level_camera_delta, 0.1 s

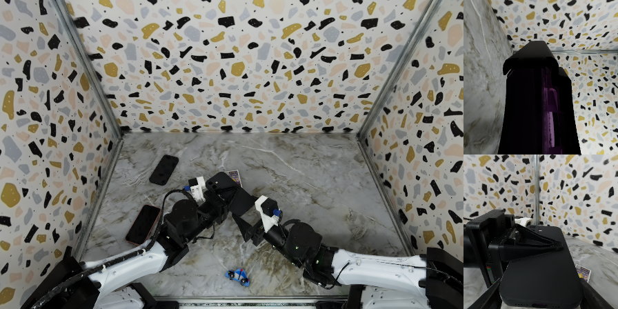R 48 648 359, -70 1 71, 71 -1 70, 74. L 16 645 413, 71 2 70, 1 -100 1, 9. Camera 889, 1 76 65, 100 -1 0

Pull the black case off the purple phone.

R490501509499500500490 L502502498499500500491
